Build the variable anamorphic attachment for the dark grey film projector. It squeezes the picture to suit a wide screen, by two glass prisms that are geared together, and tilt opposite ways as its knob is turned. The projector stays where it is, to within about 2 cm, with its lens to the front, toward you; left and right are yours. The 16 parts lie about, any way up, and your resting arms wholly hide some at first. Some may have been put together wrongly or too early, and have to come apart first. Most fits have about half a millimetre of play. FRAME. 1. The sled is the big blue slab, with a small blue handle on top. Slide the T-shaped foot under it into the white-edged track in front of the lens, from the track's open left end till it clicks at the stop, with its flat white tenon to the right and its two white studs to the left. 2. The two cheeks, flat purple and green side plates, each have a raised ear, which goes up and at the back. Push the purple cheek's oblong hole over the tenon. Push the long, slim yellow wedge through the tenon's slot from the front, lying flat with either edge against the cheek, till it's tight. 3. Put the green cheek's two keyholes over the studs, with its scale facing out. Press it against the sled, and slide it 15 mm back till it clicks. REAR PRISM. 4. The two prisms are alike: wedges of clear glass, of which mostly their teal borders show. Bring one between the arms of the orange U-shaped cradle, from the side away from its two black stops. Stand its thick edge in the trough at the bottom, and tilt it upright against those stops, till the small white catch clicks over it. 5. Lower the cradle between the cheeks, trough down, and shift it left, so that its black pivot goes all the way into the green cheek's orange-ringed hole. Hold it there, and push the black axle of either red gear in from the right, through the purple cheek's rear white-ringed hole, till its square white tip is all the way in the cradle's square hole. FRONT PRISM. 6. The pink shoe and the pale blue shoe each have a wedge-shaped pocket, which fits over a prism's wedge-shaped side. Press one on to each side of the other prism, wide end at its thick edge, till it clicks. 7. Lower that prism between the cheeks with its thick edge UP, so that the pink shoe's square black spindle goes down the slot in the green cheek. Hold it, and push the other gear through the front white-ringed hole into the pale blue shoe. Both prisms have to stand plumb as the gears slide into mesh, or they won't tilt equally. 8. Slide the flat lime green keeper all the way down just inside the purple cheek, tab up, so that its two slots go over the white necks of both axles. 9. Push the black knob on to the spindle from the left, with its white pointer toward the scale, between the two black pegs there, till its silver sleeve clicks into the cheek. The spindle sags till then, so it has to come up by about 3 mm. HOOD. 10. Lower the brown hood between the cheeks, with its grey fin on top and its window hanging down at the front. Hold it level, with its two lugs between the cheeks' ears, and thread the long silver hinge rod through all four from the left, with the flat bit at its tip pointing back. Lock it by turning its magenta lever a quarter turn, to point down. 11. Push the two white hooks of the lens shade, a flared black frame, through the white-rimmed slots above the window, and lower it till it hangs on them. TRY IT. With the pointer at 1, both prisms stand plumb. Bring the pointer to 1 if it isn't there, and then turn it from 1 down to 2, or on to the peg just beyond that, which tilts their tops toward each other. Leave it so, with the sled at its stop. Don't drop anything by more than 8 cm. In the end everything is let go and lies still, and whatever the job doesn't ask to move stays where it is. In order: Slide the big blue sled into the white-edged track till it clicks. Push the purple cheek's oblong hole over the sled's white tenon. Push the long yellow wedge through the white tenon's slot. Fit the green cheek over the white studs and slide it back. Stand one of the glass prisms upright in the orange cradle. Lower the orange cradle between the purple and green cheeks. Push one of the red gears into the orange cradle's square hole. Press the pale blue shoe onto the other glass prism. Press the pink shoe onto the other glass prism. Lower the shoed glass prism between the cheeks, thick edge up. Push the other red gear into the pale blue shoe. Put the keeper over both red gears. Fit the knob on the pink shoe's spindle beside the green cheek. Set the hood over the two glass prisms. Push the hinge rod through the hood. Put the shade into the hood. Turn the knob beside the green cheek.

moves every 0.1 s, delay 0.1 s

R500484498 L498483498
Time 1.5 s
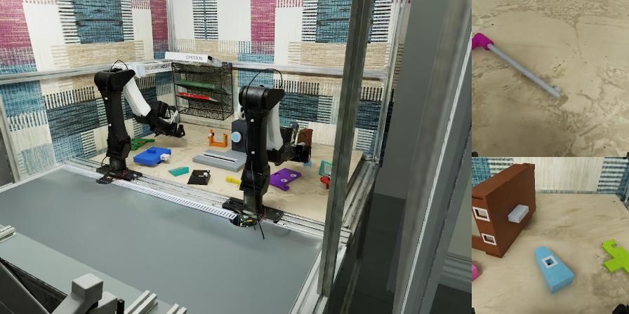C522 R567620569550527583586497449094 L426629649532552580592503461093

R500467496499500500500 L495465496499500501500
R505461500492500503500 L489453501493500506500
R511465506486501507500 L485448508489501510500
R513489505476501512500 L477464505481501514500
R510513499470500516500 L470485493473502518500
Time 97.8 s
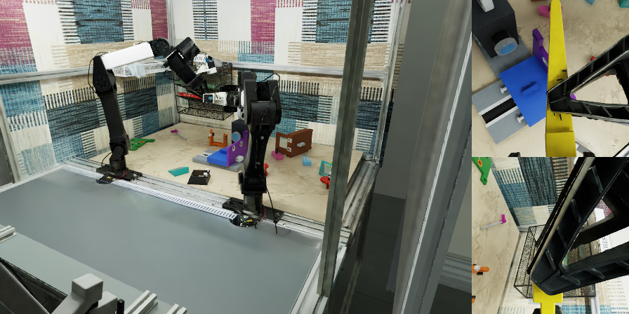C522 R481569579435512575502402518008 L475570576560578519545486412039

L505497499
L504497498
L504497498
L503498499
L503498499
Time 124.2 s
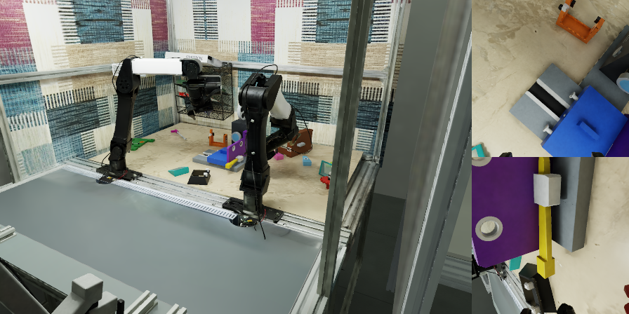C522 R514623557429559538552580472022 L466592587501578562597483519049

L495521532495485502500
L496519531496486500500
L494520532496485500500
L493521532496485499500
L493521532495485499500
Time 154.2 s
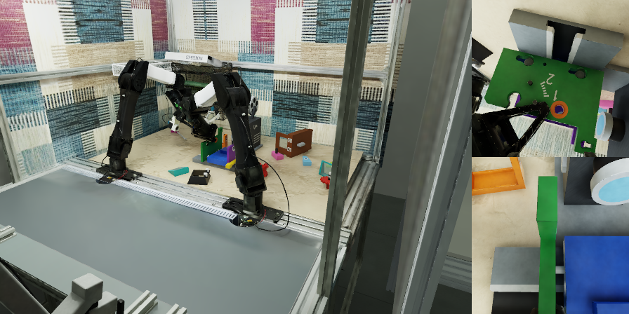C522 R477620596533572561587501451010 L456610611556567452545523586040

R503500499
hold
hold
R500500500
R501499500
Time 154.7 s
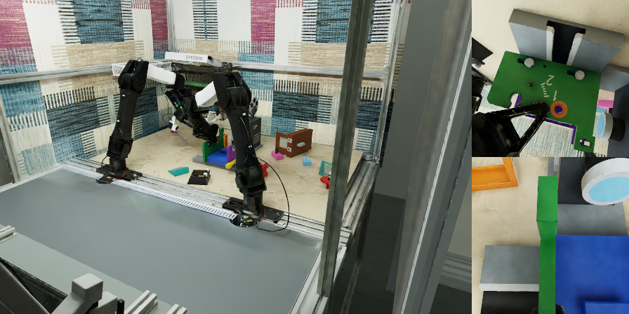C522 R479620595535572560587498451010 L456610611556567452545523586040

R502500499
R504500498
R504500499
R503500499
R502500500
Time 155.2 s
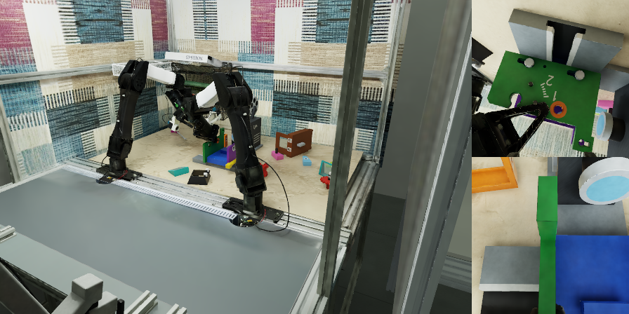C522 R479620595534572561587500451010 L456610611556567452545523586040

R503501500
R502500499
R503500499
R503500499
R502501499
R502500500
hold
R501499501500500498490
R501498502
R502498504
R503498506
R504498508
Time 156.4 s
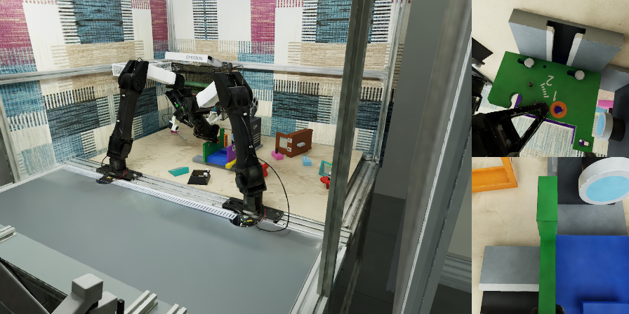C522 R480620595533572561587500452010 L456610611556567452545523586040

R505498510
R505497511
R505497511
R505497512
R506496512502502497490
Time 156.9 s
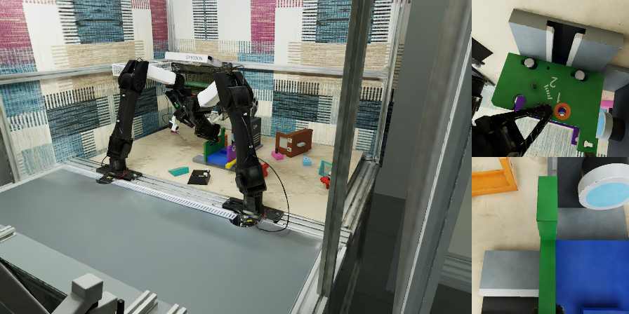C522 R480620596533573561587501451010 L456610611556567452545523586040

R506496511502502497490
R505497510502501496490
R505497510502501496490
R505497510502501496490
R506497510502501496490
R505497510502501496490
R505497510502501496490
R505497509502501496490
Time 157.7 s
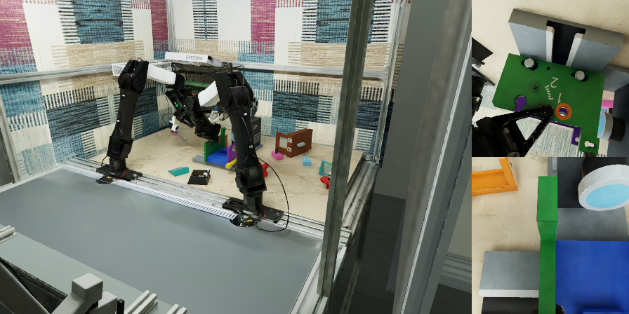C522 R481620596532573560587501452010 L456610611556567452545523586040

R505497508502502497490
R504497507503502497490
R505497507503502498490
R505497507504502498490
R505497507504502498490
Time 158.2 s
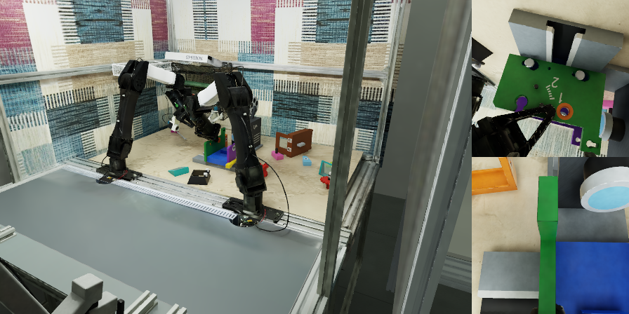C522 R481620597533574559588499452010 L456610611556567452545523586040

R505497507503502498490
R505497507503502498490
R505497507503502498490
R504497506504502498490
R505497507504502498490
R505497507504502498490
R501497502503501498490
R498498497503501498490
R500498498504501500490
R502499498505501501490
R500499498504501499490
R497499499503501498490
R497498500501501497490
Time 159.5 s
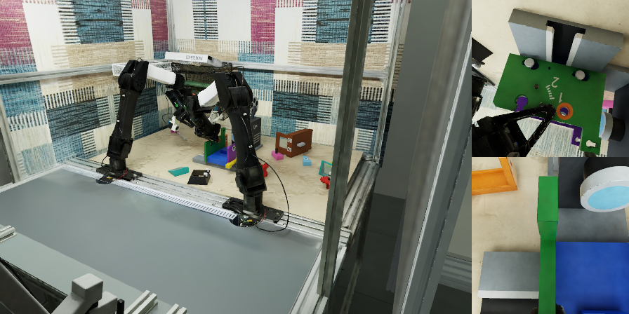C522 R481620597533573559588500452010 L456610611556567452545523586040

R496498500501501495490
R498497500502501497490
R501497499503501499490
R502497499504501501490
R503497498505501502490
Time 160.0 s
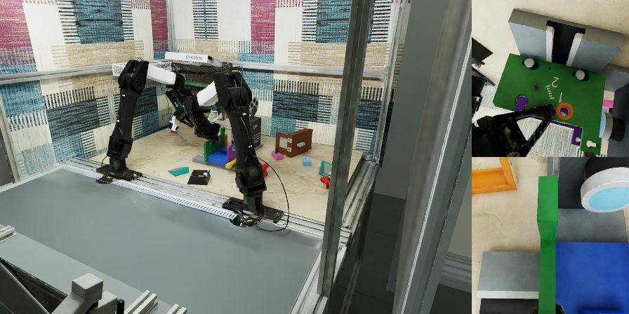C522 R480620597534573559588498452010 L456610611556567452545523586040

R503497499504501501490
R503497501504501500490
R503497502503501500490
R503497504502501499490
R503497504503501499490
R503497503503501499490
R503497503503502499490
R503497504503501499490
R503497504503501499490
R503497503503501499490
R503497503
R503497503
R503497503
R503497503
R503497503
R503497503
R503497503
R501498501
R500498498
R502499499503501501490
R504499499505501503490
R501500499503501501490
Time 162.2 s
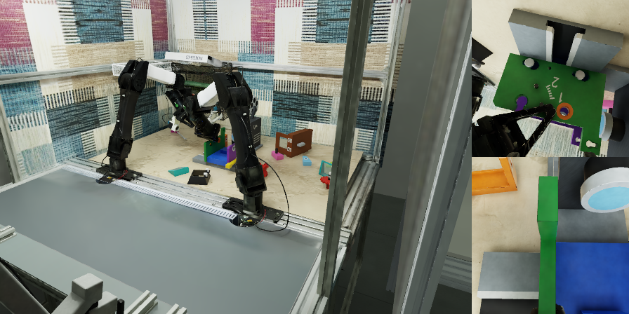C522 R481620597533573560588499452010 L456610611556567452545523586040

R497499500501501499490
R495499501499501496490
R494498502498501494490
R498498501500501498490
R502496499503501502490
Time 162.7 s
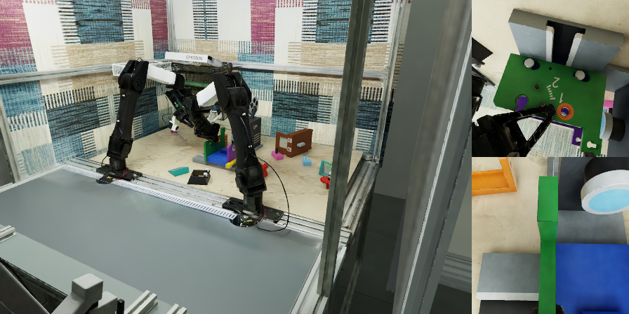C522 R480620597535573559587497452010 L456610611556567452545523586040

R502497499503501503490
R503497498504501504490
R505497497505501506490
R503497498504500505490
R498497496501500503490
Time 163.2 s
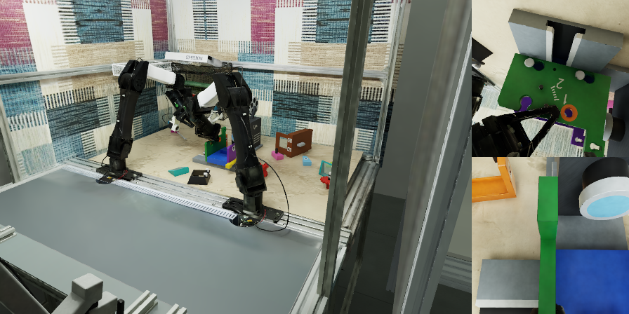C522 R481620598535571561587499451010 L456610611556567452545523586040

R498497497500500501490
R498497498499500500490
R498497498
R498497498
R497498498
R498497498
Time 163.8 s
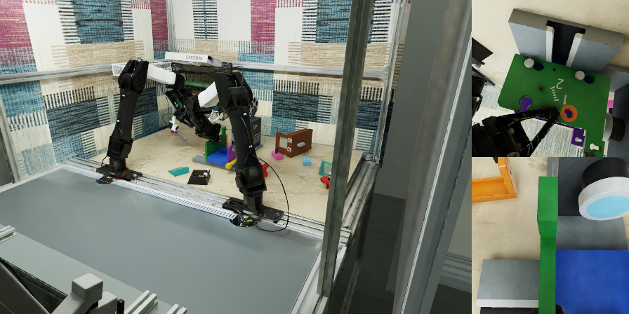C522 R481620598535571561587500451010 L456610611556567452545523586040

R498498498
R498498498
R498498498
R498498498
R498498498
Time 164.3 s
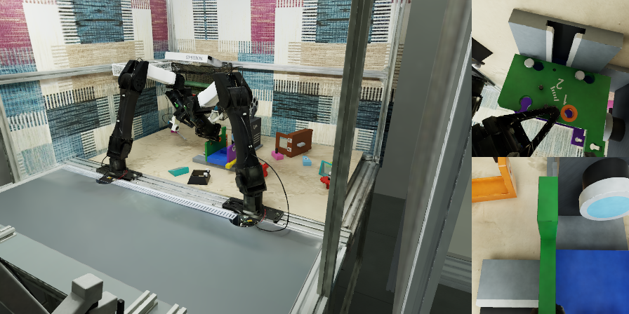C522 R481620598535571561587499451010 L456610611556567452545523586040

R499498498
R499498498
R498498499
R498498499
R498499500
R498501501500500503490
R498501501500500502516
R498501501500500502516
R498502500500499502513
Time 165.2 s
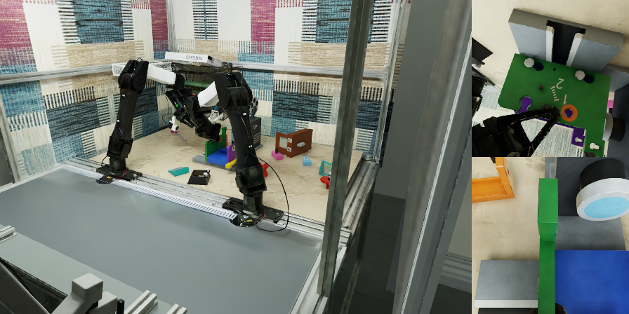C522 R483619599537570561586498450018 L456610611556567452545523586040

R491509498498497505500
R488514496497496507500
R487514496497496507500
R488514496497496507500
R489514496496496507500
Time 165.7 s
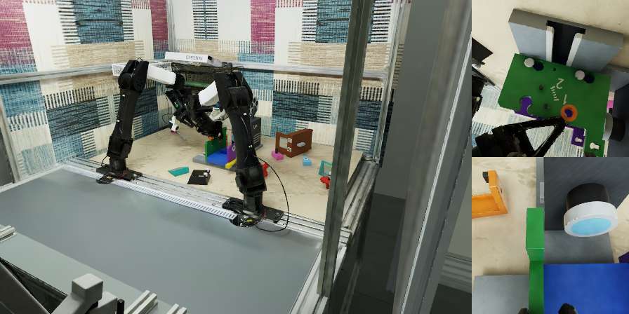C522 R484617600540568562585497448025 L456610611556567452545523586040

R490512496496497506500
R491508498497497505500
R494505499498498504500
R496503499
R498501500
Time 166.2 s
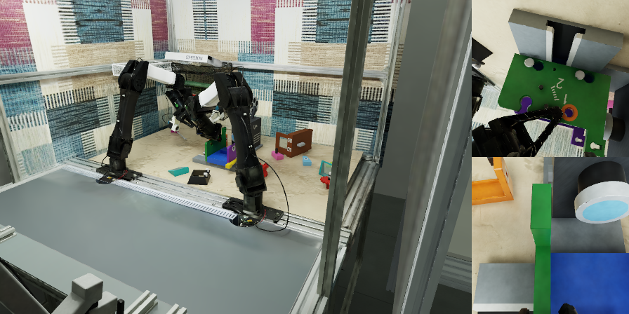C522 R482620599535572560587499450025 L456610611556567452545523586040

hold
hold
hold
R499485495500500499500 L500501503504504496500
R498471489499499498500 L501501507508508492500
R498468487 L502501508509508492500
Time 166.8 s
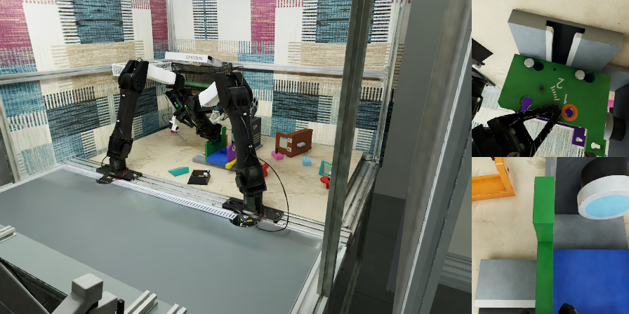C522 R482620598534573560587499451025 L456610611556567452547521586040

R509464488496498495500 L503501509510509490500
R524468488491498491500 L503501510511510489500
R532474488488497489500 L503500510510510489500
R539477486484496487500 L503500512512511488500
R542479484482494487500 L503500512512511487500
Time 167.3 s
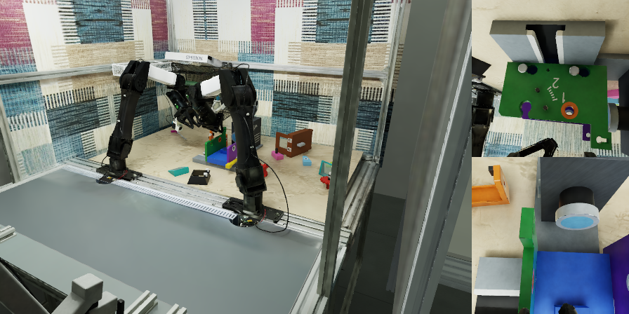C522 R486608595536574557588493453025 L457611613557567453559506580040

R535482485483493488500 L503500510511510488500
R535484483482492489511 L503500511512511488500
R537485482480491489511 L503500512513511487500
R532488485482491491506 L503500511512510489500
R535488485482491491500 L502500511513510488500
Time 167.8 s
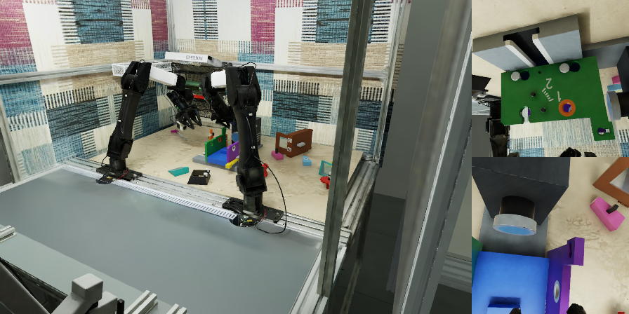C522 R501602591543579544588474461035 L458612616560566454569488571040

R538490484480490492500 L503500512514511487500
R531492486483491493500 L503500511512510489500
R534493487482490494500 L503500513513510488500
R536495486480489495500 L503500513513511487500
R530495488482490496500 L502500511512510489500
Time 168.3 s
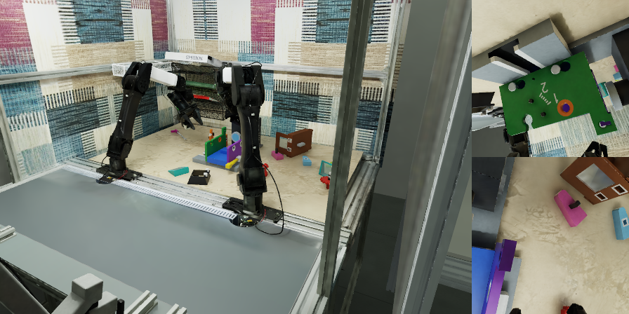C522 R516600587547582532588460473035 L459612618561565455575470559040

R534497488482490497500 L502500512513510488500
R535501487480489497500 L502500511514511488500
R530503488481489498500 L502500511513509489500
R533503488481489499500 L503500513513510488500
R534506487480488500500 L503500513514510487500
